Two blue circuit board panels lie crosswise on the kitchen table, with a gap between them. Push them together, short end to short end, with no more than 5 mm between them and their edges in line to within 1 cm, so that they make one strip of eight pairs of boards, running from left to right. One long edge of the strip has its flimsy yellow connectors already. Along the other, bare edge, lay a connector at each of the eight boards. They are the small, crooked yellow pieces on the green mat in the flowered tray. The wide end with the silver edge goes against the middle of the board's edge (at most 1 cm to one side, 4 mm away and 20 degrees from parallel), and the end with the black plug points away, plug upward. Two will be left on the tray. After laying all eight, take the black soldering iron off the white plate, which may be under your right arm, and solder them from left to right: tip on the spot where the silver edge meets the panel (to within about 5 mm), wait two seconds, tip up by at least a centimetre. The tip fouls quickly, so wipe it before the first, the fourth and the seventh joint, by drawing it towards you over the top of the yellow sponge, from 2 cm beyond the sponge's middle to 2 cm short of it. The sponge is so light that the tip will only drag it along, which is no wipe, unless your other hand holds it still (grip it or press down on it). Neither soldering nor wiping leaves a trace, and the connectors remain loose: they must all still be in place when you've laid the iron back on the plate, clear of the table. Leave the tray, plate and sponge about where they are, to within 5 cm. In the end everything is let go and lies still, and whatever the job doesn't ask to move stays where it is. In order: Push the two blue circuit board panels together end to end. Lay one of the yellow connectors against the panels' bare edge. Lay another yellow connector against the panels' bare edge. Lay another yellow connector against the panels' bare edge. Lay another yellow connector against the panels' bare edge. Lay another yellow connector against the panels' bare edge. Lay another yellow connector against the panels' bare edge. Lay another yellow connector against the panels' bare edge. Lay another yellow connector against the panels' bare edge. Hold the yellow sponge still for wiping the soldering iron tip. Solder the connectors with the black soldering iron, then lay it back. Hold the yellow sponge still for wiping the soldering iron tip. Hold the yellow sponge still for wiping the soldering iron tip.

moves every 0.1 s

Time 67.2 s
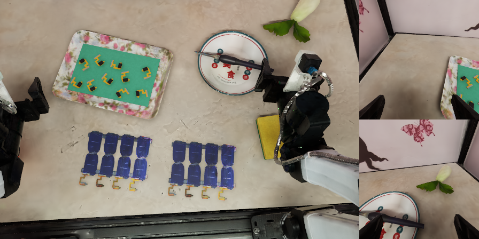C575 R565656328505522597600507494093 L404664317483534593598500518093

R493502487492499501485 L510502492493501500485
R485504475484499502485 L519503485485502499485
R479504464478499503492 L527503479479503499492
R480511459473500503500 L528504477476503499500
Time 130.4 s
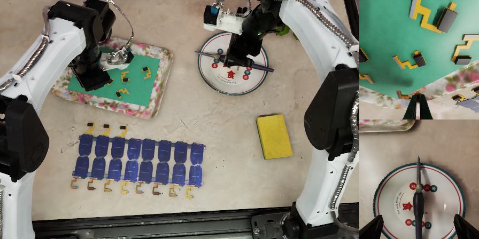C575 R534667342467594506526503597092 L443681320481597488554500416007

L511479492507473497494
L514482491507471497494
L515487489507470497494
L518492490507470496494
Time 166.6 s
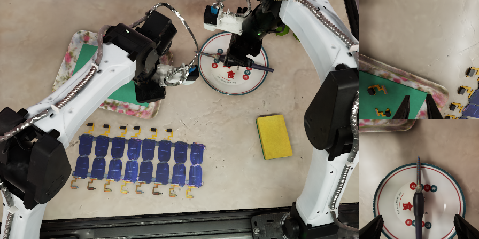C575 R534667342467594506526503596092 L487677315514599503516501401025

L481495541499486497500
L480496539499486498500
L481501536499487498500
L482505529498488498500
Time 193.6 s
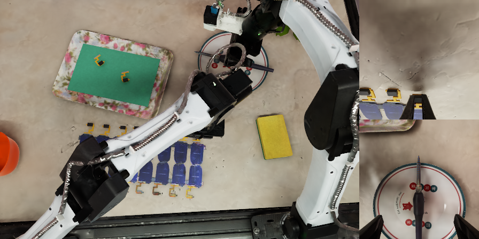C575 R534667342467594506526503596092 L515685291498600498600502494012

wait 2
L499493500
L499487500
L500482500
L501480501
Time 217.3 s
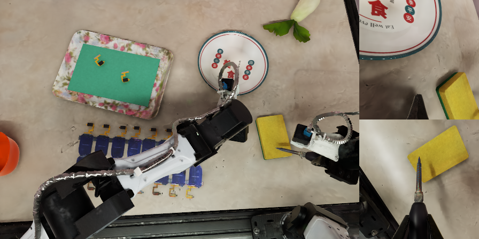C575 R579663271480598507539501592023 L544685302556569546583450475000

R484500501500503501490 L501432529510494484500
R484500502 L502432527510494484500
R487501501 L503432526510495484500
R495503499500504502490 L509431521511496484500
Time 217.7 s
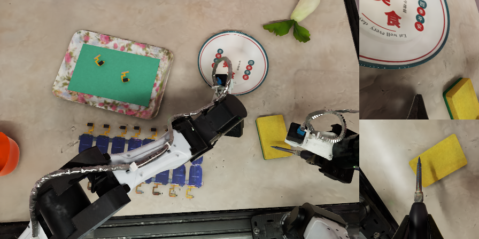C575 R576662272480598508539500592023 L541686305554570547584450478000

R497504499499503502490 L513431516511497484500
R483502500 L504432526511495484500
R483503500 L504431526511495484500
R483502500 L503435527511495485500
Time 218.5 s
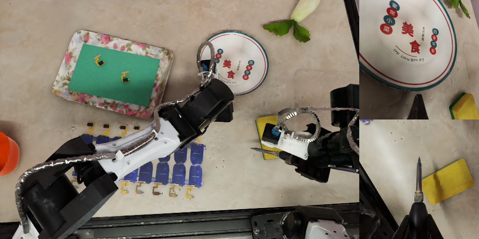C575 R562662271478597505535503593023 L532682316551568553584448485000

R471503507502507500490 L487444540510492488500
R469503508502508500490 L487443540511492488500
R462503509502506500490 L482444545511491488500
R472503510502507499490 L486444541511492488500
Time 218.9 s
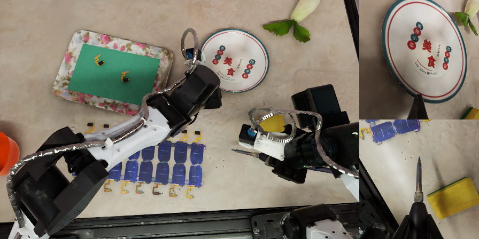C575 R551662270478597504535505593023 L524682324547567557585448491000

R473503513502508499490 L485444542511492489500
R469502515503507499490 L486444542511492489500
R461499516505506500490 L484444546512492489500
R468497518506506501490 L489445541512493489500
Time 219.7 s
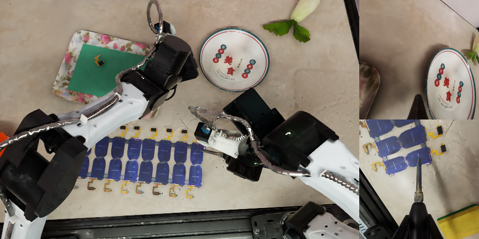C575 R532664271481598502538506593023 L509677340540565565584446502000

R464496519506505503490 L480459535510493493500
R461495519506505503490 L476464532509493494500
R453495519506504503490 L470465532509492494500
R461496516507503503490 L475465529509494494500
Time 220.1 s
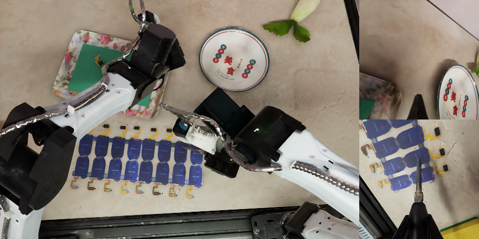C575 R520664273482598502539505592023 L498676349534564568584446509000

R462496516507504503490 L472465527510493494500
R460495516506504503490 L471465524510493494500
R452495517506503503490 L466464525510493494500
R460496516506503503490 L473457525512494494500
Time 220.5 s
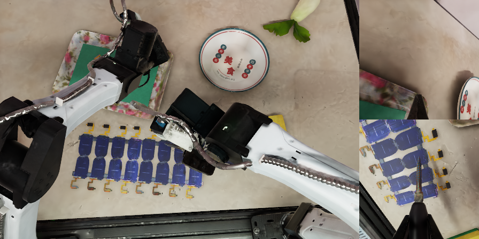C575 R509664275482598503540504592023 L486680352528567569583448517000

R460497515506503503490 L473451528514494493500
R459496514506503503490 L472448528514494493500
R452496515506502503490 L468447529515493493500
R460497513505502503490 L474445528515494494500
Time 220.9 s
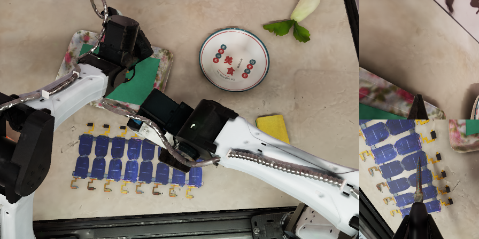C575 R499664276482598504540504592023 L477681355523568570582448523000

R461497513505503503490 L472444528515494494500
R459497512505503503490 L472444528515494494500
R452497512505502503490 L466444530516493495500
R462499510504502502490 L471445528516494495500
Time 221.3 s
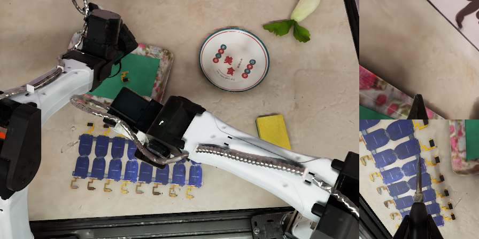C575 R486664278480598505540503591023 L464681360517568572580448530000

R463500509504502502490 L470446528516494496500
R463499509504502501490 L470446529515494496500
R455499510504501501490 L465446531515493496500
R463499508504501501490 L471446529515495496500
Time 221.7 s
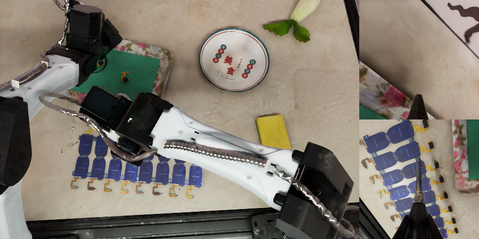C575 R474664279479598506540503592022 L453680363512567573577447536000

R467502507503502501490 L470447531515495497500
R470503507503502500490 L472449530515495497500
R467503508503502501490 L471451530515495498500
R471504507504501501490 L474455528514495498500
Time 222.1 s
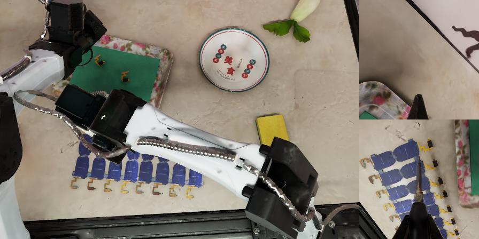C575 R465664280479598506541503591022 L442677367507565575574446540000

R480508504503501500490 L477459526513496498500
R486510504504501500490 L482462524512497499500
R488511505504501501490 L485465522511497499500
R489511506504501501490 L487469520510498499500
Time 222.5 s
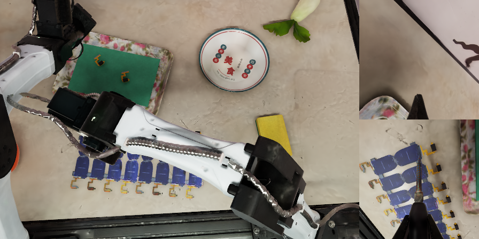C575 R463666280481598505541503591022 L437674370504564577573445541000

R488509506504501502490 L489471519510498499500
R488511506504501502490 L493470517510499499500
R489511506504501503490 L496469517511500499500
R489511506504501503490 L499468516511500499500
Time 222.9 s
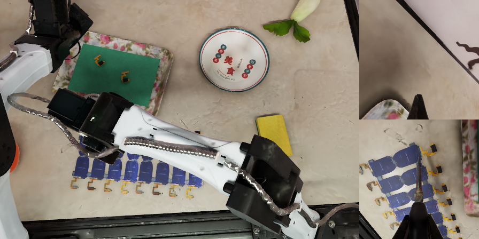C575 R462668280481598505541503591022 L434675370503564576572445543000

R491512505504501502490 L499468517511500499500
R492513504504501502490 L499468517511500499500
R492513504504500502490 L499468517511500499500
R493512504504500501490 L499471515510500499500
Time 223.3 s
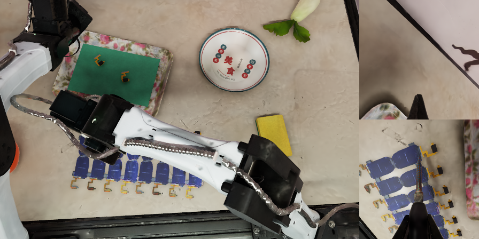C575 R462670280480598505542503591022 L434672372503562579572444541000

R492508504504500502490 L499477511508500499500
R492507504504500502490 L500484506506500500500
R492508504504500501490 L500489503504500500500
R493507504504500501490 L500492501
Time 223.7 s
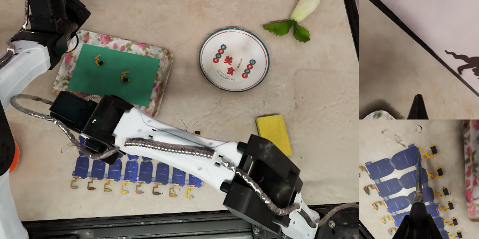C575 R461670281480598506541503591022 L434669375503558582572442538000

R494506503503500501490 L500494500
R496505503 L500496499
R498502502 L500496499
R499501502 L500496499
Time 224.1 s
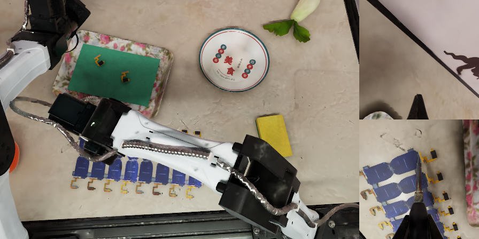C575 R460672281479597509541501591022 L434668375504557582572441538000

L500497499
L500497499
L500497499
L500497499
L500497499
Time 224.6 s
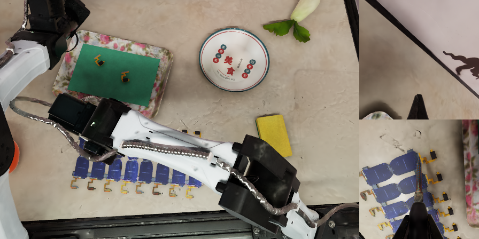C575 R459672282478597509541501591022 L434668375504556583572441537000

hold
L500502498
L500503498
L500504498
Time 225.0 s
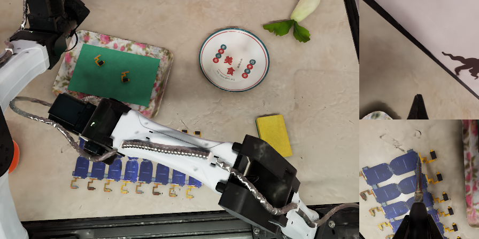C575 R459672282478597509541501591022 L434667375504556583572441537000

L500503499
L500502499
L500502499
hold
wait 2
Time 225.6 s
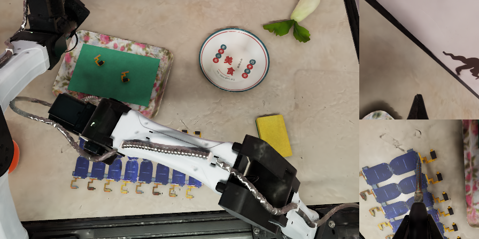C575 R460672282479597509541501591023 L434667375503556582572441537000

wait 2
R500503500
R499505501500500499490
R499506501
R499506501499500498490
R500500500500500500490
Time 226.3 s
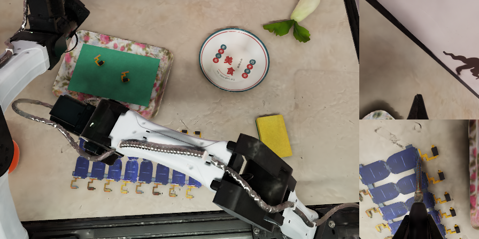C575 R460675281481598508541501591023 L434668375503557582572441538000

R500500500500500500490
R499498501
R499497501
R498494501
R498491501501500502490
R497485501502500504490
R497479501502500505490
R497477501503500505490
R497476502503500506490
R496478502503500505490
R494480503502500505490
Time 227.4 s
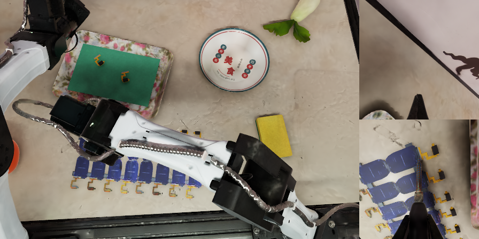C575 R461675281482598508541501591023 L434668375503557582572441538000

R494484502502500504490
R495486502502500504490
R495489502501500503490
R495490502501500503490
R495489503501500503490
R495489502502500503490
R495489502502500503490
R495490503502500503490
R495489503501500503490
R495490502501500503490
R495490502501500503490
R497493501
R498494501
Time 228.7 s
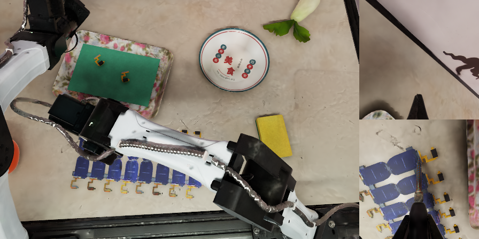C575 R460674282480598508542501591023 L434668375503557582572441538000

R499495501
R499495501
R499495500
R499495500
R499495500
R499496501
R499498501
hold
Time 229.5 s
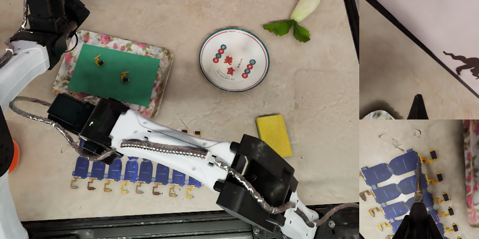C575 R459673282479597509541501591023 L434668375503557582572441538000

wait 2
R500502500
R500503500500500499490
R500505500
R501507500500500498490
R501509500
R502510499499500497490
R502510499499500497490
R502511499499500497490
R502512499499500497490
R503513499499500496490
R503513499499500497490
R503513499499500497490
R503513499499500496490
R503513499499500496490
R503513499499500496490
R503512499498500497490
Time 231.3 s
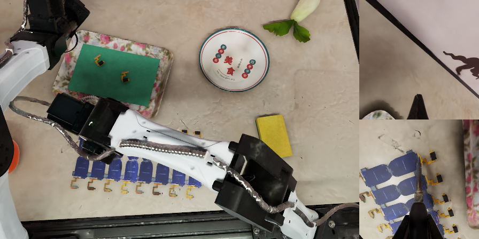C575 R459673282480598509542500591023 L434668375503557582572441538000

R503509499499500497490
R502505499
R502501499
hold
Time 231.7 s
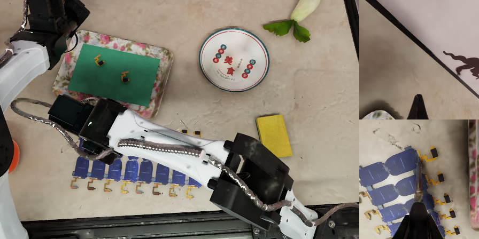C575 R460675282482598508542500591023 L434668375503557582572441538000

hold
hold
hold
hold
R499500500
hold
R499501500
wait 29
R500496500
R500491500500500502490
R499486500501500503490
R498480501502500504490
R498478501502500505490
R498475501502500505490
R498475501502500505490
R498474501502500506490
R499475501502500506490
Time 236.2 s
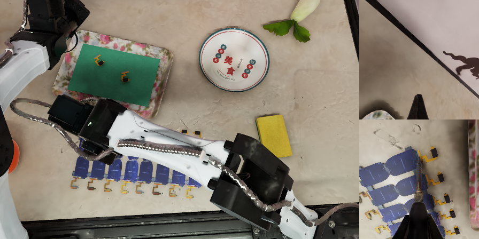C575 R459675282481598508542500591023 L434668375503557582572441538000

R501476500502500506490
R505478500502500505490
R507480500502500505490
R508481500502500505490
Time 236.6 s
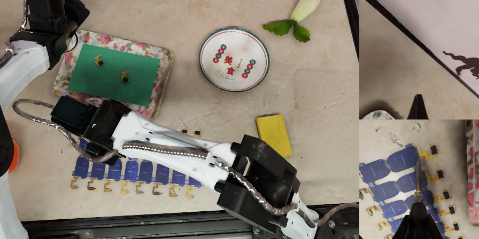C575 R461674281480598509542500591023 L434668375503557582572441538000

R509481501502499505490
R509480501502499505490
R509480502502499505490
R510481503502499505490
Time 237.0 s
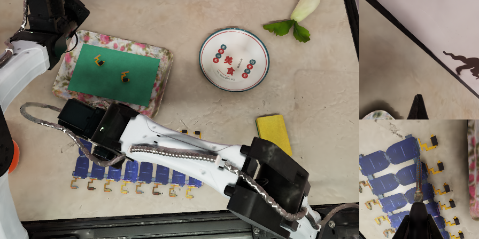C575 R464674280480598509541500591023 L434668375503557582572441538000

R511481504502500505490
R511482504502500505490
R509482504502500505490
R507482504502499505490
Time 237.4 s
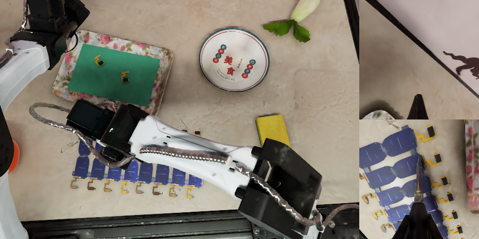C575 R468673279480598509542500591023 L434668375503557582572441538000

R506483504502499505490
R504486504501499504490
R503488504501499503490
R501490504
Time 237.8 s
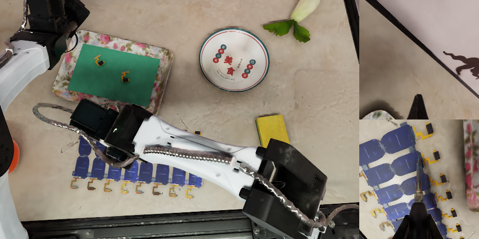C575 R469673279480598509541500591023 L434668375503557582572441538000

R501493504500500502490
R501493504
R502496504
R502498504500500501490
R502499503
R503500503499500500490
R503500503
R503500503
R503500503
R503500503
R503500503
R503500502
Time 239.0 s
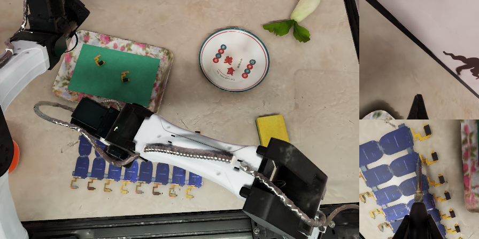C575 R469673280480597510542500591023 L434668375503557582572441538000

hold
hold
R501500498
hold
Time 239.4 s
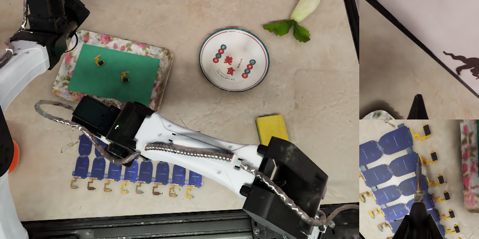C575 R469673281479597509542500591023 L434668375503557582572441538000

hold
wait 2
R502501500
R503501501
R503503501500500499490
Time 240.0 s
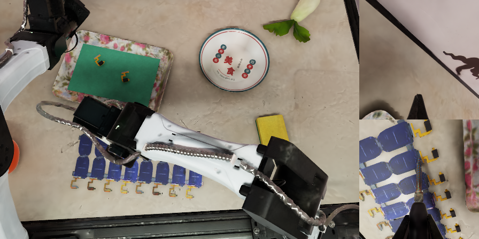C575 R470674280481598508541501591023 L434668375503557582572441538000

R501503501
R500502501
R500503500500500499490
R499503501
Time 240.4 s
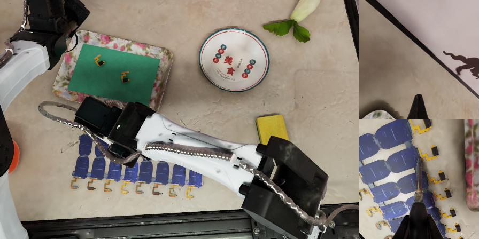C575 R471675280481598508541501591023 L434668375503557582572441538000

R498503501
R498503501
R498503501
R498502501
R498501501
R498502501
R498502501
R498501501
R498501501
R500500500
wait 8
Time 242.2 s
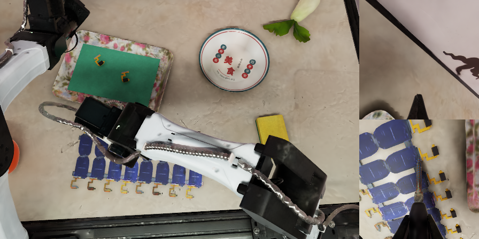C575 R471675280482598508541500591023 L434668375503557582572441538000

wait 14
R500495500
R499490500501500502490
R499485501501500503490
R498479501502500505490
R498477501502500505490
R497476501503500506490
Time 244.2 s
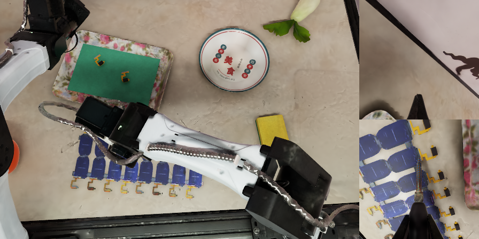C575 R471673280480598509541500591023 L434668375503557582572441538000

R496480502502500505490
R497485501502500504490
R499488501502500503490
R501489501502500503490
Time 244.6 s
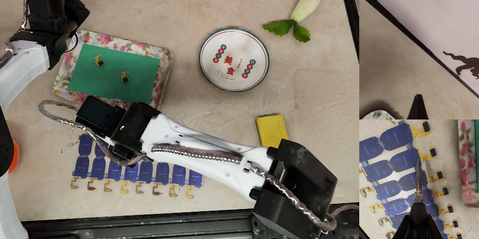C575 R472672280479597509541500591023 L434668375503557582572441538000

R503488502502500503490
R504488502502500504490
R506487503502500504490
R508488504502500504490
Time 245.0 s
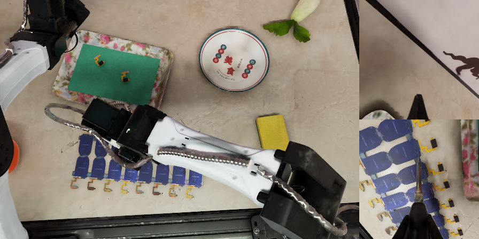C575 R475672279480598509541500591023 L434668375503557582572441538000

R508487506503500505490
R508488507503500505490
R507488506502500505490
R505488506502499505490
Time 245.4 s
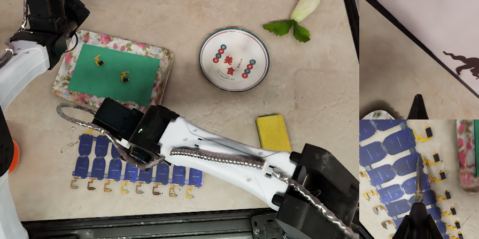C575 R480671279480598509542500591023 L434668375503557582572441538000

R502488506502499505490
R501489505502499505490
R498492505502499505490
R496494504501499504490
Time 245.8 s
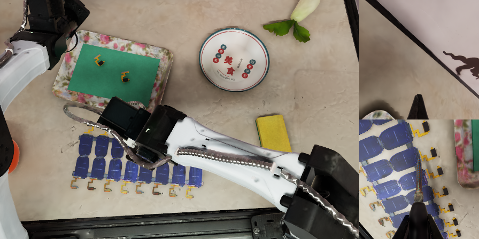C575 R482672279480598509542500591023 L434668375503557582572441538000

R495497504500499503490
R494498504
R495500504500500502490
R495503504
R496504504499500501490
R496505504
